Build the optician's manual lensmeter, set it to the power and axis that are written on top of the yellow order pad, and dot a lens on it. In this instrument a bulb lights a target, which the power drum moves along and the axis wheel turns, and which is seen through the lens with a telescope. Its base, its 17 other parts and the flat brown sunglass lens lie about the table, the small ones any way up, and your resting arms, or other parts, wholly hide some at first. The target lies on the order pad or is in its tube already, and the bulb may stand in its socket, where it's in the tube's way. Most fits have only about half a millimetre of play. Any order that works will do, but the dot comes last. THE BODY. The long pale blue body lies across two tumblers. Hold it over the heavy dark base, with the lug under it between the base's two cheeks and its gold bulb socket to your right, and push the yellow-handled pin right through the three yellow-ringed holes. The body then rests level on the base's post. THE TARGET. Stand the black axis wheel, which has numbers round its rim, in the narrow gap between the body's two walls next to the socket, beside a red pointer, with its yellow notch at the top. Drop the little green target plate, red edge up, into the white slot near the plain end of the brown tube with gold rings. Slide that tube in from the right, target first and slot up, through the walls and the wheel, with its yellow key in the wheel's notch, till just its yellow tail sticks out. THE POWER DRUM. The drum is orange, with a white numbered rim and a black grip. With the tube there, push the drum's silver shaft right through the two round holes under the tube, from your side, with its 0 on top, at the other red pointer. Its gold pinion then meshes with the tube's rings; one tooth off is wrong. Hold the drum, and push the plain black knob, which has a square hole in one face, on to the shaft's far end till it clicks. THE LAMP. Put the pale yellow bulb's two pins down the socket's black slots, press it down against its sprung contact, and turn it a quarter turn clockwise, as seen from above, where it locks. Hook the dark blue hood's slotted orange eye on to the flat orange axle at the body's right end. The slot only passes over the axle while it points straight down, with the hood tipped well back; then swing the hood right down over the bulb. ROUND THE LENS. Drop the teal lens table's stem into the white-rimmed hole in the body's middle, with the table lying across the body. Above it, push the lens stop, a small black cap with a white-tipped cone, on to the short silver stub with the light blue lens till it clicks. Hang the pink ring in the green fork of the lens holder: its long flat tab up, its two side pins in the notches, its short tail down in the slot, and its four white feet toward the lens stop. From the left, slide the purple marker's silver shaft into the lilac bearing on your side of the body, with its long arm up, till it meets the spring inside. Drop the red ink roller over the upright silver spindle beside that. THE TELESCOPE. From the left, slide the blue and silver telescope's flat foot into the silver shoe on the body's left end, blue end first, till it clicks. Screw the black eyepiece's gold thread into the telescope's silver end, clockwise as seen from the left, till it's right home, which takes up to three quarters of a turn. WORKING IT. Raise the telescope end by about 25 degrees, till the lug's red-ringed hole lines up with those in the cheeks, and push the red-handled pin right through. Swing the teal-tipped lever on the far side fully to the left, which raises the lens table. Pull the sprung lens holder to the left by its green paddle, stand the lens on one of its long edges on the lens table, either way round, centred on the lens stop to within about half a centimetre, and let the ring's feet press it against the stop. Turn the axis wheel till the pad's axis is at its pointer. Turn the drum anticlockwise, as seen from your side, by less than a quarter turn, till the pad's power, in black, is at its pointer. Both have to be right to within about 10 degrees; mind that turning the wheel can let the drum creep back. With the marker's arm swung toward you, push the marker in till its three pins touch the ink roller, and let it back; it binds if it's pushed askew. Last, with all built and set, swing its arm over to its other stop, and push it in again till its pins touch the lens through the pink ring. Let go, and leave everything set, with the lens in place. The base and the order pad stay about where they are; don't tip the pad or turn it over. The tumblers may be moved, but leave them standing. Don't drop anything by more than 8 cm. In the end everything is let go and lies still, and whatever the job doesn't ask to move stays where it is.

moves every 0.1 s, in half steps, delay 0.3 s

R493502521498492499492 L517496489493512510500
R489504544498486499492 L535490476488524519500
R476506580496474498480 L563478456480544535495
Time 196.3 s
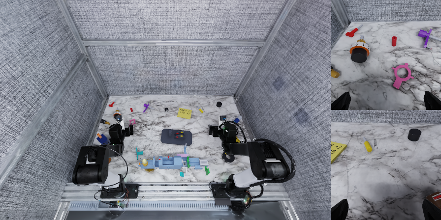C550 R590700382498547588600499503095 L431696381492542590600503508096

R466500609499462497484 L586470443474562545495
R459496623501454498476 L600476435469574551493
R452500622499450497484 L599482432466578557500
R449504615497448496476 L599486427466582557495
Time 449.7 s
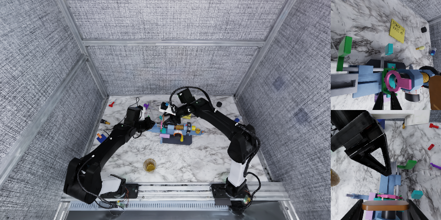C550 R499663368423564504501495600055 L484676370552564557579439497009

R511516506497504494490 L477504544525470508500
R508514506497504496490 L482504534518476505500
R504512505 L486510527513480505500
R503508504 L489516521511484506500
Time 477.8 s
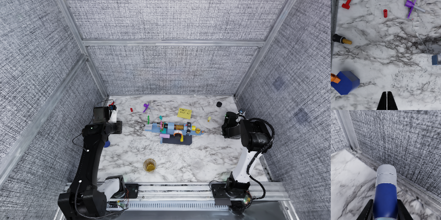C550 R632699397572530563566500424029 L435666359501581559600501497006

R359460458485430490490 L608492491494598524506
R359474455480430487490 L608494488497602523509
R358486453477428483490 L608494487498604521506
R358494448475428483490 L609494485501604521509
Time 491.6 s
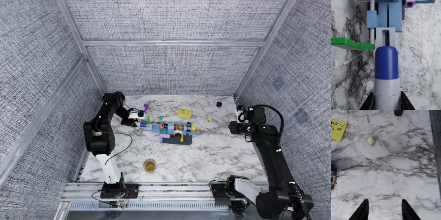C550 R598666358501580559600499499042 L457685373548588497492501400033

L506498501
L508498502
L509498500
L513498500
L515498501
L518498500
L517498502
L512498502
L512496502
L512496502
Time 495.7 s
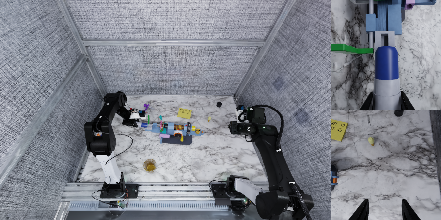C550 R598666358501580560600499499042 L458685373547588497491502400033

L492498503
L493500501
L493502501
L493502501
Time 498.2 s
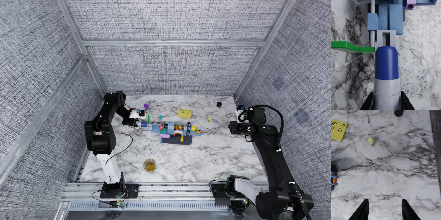C550 R598666358501580560600499499042 L458685374548588496492501400033

L513496498
L511496497
L511496497
L511496497
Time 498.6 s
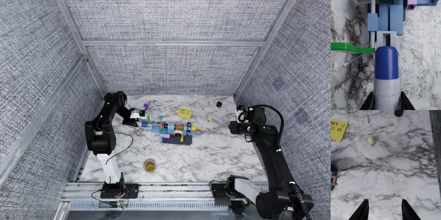C550 R598666358501580560600499499042 L458685374547588496492500400033

L511498497
L511498497
L509498496
L508498497
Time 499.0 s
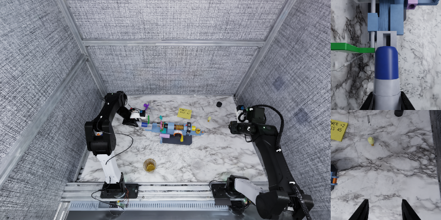C550 R598666358501580560600499499042 L458685374546589497492501400033

L508496497
L508498497
L508498497
L509498500
L509498500
L507498499
L507498499
L507498499
L507498499
L507498499
L507498499
L502498501
L495496502
L495496502
L490496502499502497490
L483496502
L483496502
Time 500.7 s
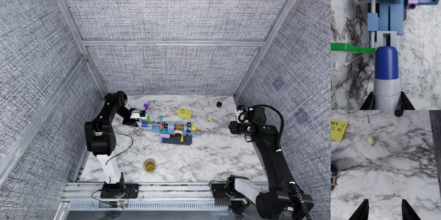C550 R598666358501580560600499499042 L458685374546589498492502400033

L485496503
L485498503
L485498503
L485498503
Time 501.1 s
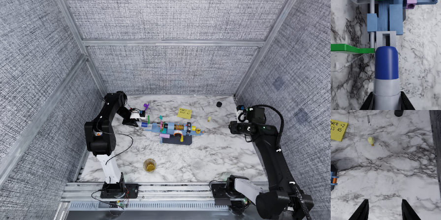C550 R598666358501580560600499499042 L458685374547588498491502400033

L485498503
L486500502
L481506501
L478510502500500509490
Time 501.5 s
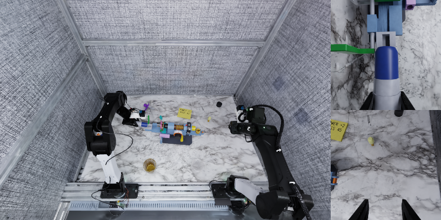C550 R598666358501580560600499499042 L459684374548587497490502400033

L482510504500500509490
L482510504502500510490
L484508505502498510490
L485506503502498510490
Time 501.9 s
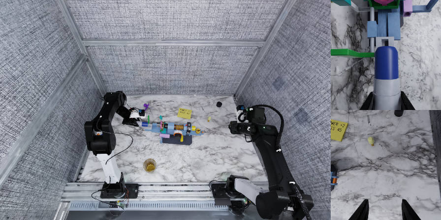C550 R598666358501580560600499499042 L459683373551586496490501401033

L487506502501500507490
L492504503
L496502503
hold
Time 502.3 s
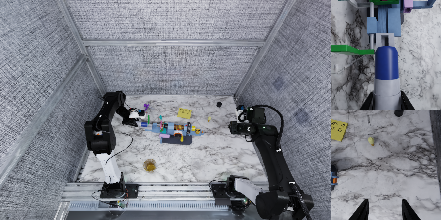C550 R598666358501580560600499499042 L458684373549587496490501401033

hold
hold
hold
L501500503503498499490
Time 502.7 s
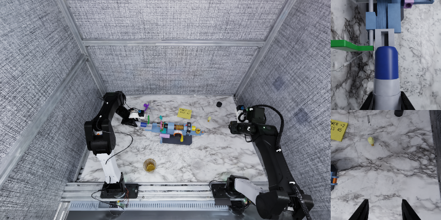C550 R598666358501580560600499499042 L457684373548588496490501401033

hold
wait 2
L501500494
L501500494
L501500494
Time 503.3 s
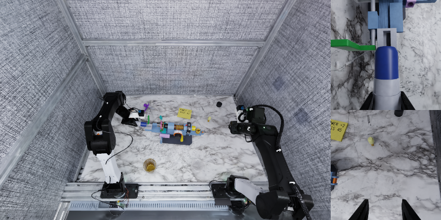C550 R598666358501580560600499499042 L457684374548588497490502401033

L500498496
L499496497
L501496498
L501496498
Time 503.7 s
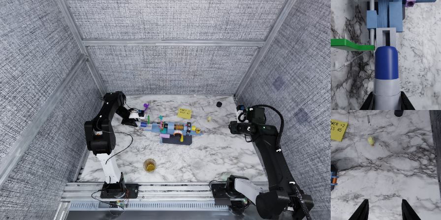C550 R598666358501580560600499499042 L457685374548588497490501400033

L501496498
L501496498
L500496500
L500496500
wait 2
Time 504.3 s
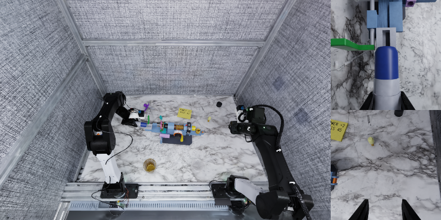C550 R598666358501580560600499499042 L457685374548588497491502400033

hold
hold
hold
hold
L503498499
L503496499
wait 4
L504498500
L507498499
L512500499
L512500499
L518500500
L521502499
L515504501
L508506502
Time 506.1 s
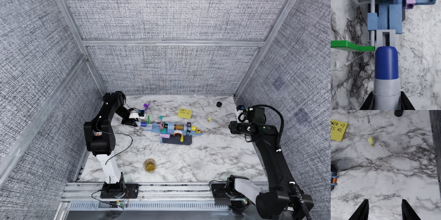C550 R598665358501580560600499499042 L458684373548588498491502400033

L504506502
L504506502
L504506502
L504506502
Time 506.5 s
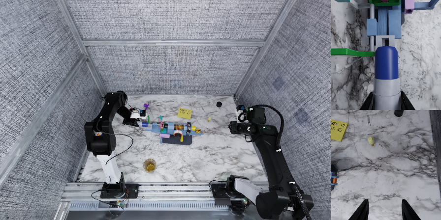C550 R598665358501580560600499499042 L459684373548588497491502400033

L504506502
L503506499
L502506501
L500504500
L500504500
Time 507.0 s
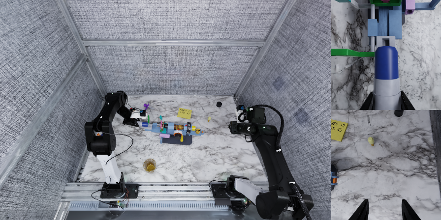C550 R598665358501580560600499499042 L460684373548588497491502400033

L497504501
L497504501
L497504501
hold
L497504501
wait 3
L507504499
L514506498
L523506499500500500490
L526506498501500498490
L530506498
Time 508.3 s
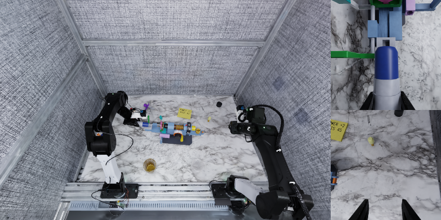C550 R598665358501580560600499499042 L461684373548587497491502400033

L535506498
L537508499500504496490
L541508499499506493490
L548510498500508491490
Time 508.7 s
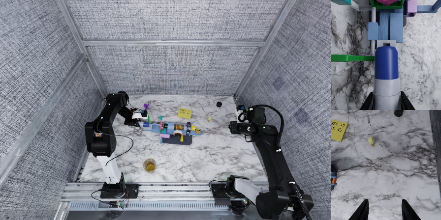C550 R598665358501580560600499499042 L461684373547588499493502400033

L548510498500508491490
L553510498501508489490
L557510498499510488490
L557510498499510488490
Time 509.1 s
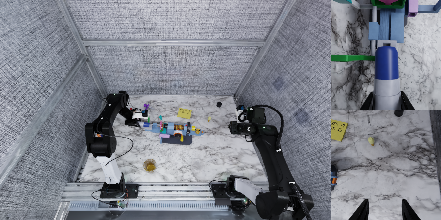C550 R598665358501580560600499499042 L462684373546589500495502400033

L555510499498510486490
L555510499498510486490
L555512499498512486490
L555512499498512486490
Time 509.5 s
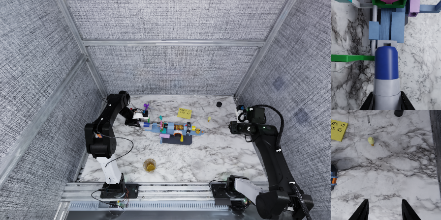C550 R598665358501580560600499499042 L462684373544590500496502400033

L555510499498512486490
L555510499498512486490
L555512499498512486490
L555512499498512486490
L555512499498512486490
L555510499498512486490
L555510499498512486490
L555510499498512486490
L500500500500500500490
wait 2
L504500500
L504500500499502497490
L502500501500504496490
L504500502499506493490
L503500504499508493490
L503500504498510490490
L503500504498510490490
L503500504497508492490
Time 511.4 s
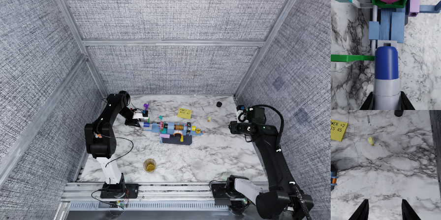C550 R598665358501580560600499499042 L462684373544590500496503400033

L504500502497506492490
L504500502498504495490
L504500502498504495490
hold
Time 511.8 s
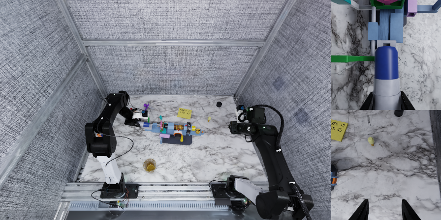C550 R598665358501580560600499499042 L462684373546589499493503400033

hold
hold
hold
hold
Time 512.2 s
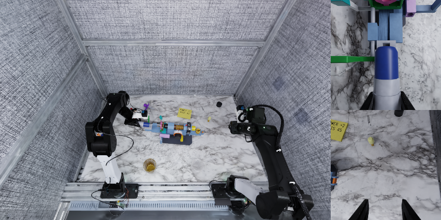C550 R598665358501580560600499499042 L462684373547588498491502400033

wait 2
L506498501
L510496498
L514496498
L520496497
L526496498
L529496497
L526496498
L523496499
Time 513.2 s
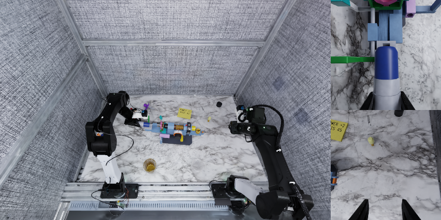C550 R598665358501580560600499499042 L462684373548588497491502400033

L521496499
L521496499
L519496499
L519496499
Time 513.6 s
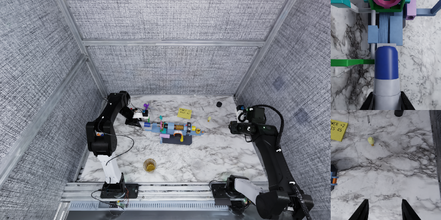C550 R598665358501580560600499499042 L463684373548588497492501400033

L519496499
L519496499
L519496499
L519496499
L519496499
L519496499
L519496499
L519496499
L521496499505506496490
L521496499506508492490
L526494498505506494490
L530494498504502497490
L533494497503504495490
L538494497504506493490
L538494497505508491490
L538494497505506491490
L536494496504506493490
L536494496504506493490
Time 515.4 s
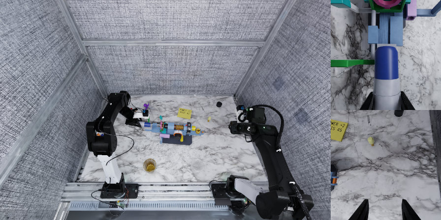C550 R598665358501580560600499499042 L463684373547588497493501400033

L536494496504506493490
L536494496504506493490
L535494498504506493490
L533494497504506493490
L534494495504506493490
L534494495504506493490
L533494497504506493490
L534494495504508493490
L534494495504508493490
L530494498505506491490
L526494498505506491490
L523496499506508492490
L522496498506508492490
L519498499506508492490
L514498498506508492490
L512498499506508492490
L510500498506508492490
L507500499506508492490
L503502499506508492490
L503500499506506492490
L504500500505506494490
L504500500505506496490
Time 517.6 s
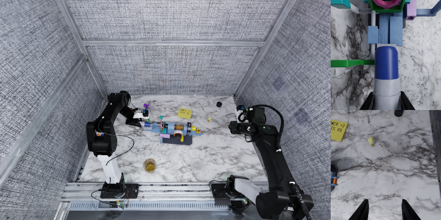C550 R598665358501580560600499499042 L463684373548588497492501400033

L504500500505506496490
L504500500505506496490
L504500500505506496490
L504500500505504496490
L504500500505504496490
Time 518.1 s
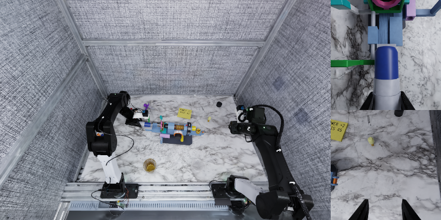C550 R598665358501580560600499499042 L463684373549587497491502400033

L504500500
L504500500
L505498498
L505498498
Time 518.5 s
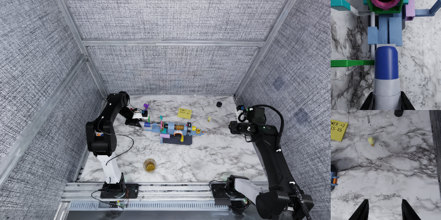C550 R598665358501580560600499499042 L463684373550586498490503401033

L505498498
L510498498
L515498497
L520498497
L524498497
L530498495502504501490
L534498495
L532498494
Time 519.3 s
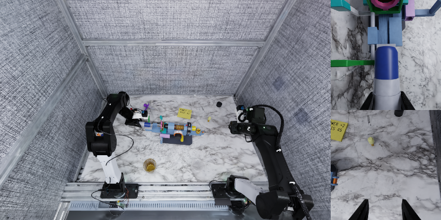C550 R598665358501580560600499499042 L463684373551586498490503401033

L530498495
L527498496
L525498495
L523498494
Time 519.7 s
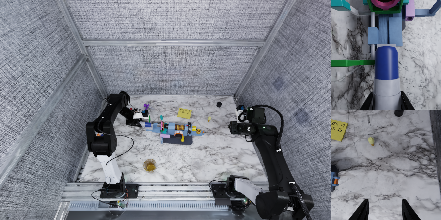C550 R598665358501580560600499499042 L464684373551586498490503401033

L523498494
L523498494
L525498495
L525498495
L523498494
L523498494
L525498495
L525498495
L520496497
L515494497501502503490
L513492498
L510490498500502504490
L505488498499502506490
L503486499499500506490
L503488499501500507490
L503488499501500507490
L503488499501500507490
L503488499501500507490
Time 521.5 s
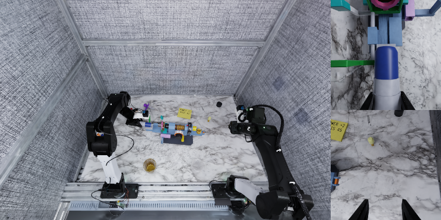C550 R598665358501580560600499499042 L464684373550586497490503401033

L503488499501500507490
L503488499
L503488499
L502490501
L500494500
hold
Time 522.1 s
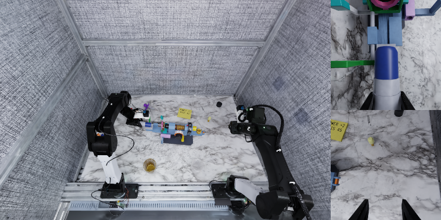C550 R598665358501580560600499499042 L464684373548588497490502401033

hold
hold
L504496500
L510496498
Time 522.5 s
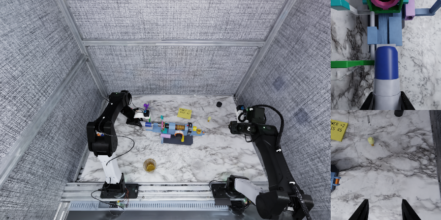C550 R598665358501580560600499499042 L465683373547588497490502401033

L514496498
L517494498
L522492498
L526490498
L526490498
L525490500503504495490
L523492499503504495490
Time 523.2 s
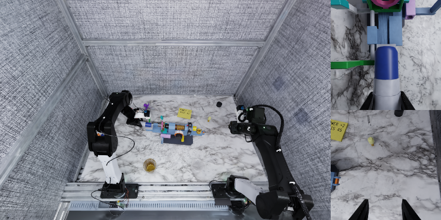C550 R598665358501580560600499499042 L465683373545589497490501400033

L522492500503504495490
L521492499503504495490
L521492499503504495490
L521494499504504493490
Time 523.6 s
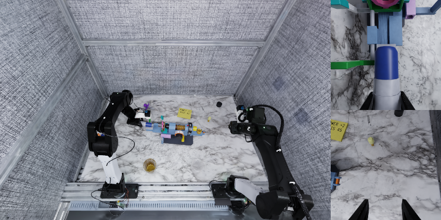C550 R598665358501580560600499499042 L465683373545589497490501400033

L521494499504504493490
L521494499504504493490
L522494498502504492490
L521494499502504492490
L521494499504504493490
L521494499504504493490
L514496498502502492490
L509496500502502492490
L509496500502502492490
L504498500504502493490
L498500499504502493490
L498500499502502492490
L494502499502502492490
L487504500502502492490
L487504500504500493490
L489504499503500495490
L488506501
L488504501
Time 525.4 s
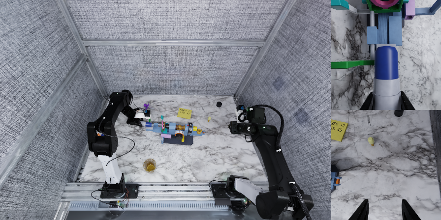C550 R598665358501580560600499499042 L465683373546589497490502401033

L488504501
L488504501
L491504500
L491502500
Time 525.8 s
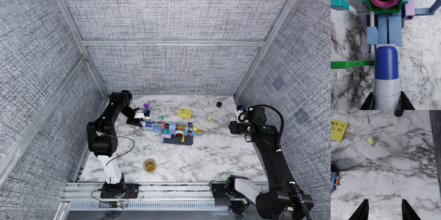C550 R598665358501580560600499499042 L465683373547588497489502401033

L491498500
L493498501
L493498501
L493498501
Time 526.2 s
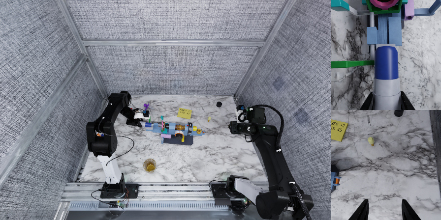C550 R598665358501580560600499499042 L465684373549587497489503401033

L493498501
L494498499
L496498500
L496498500
L496498500
L496498500
L496498500
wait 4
R490506502496484500500
R478514502490470497500
R458526507485442499500
R443532509482420500500
R432532510484404505500
R427530507489396508500
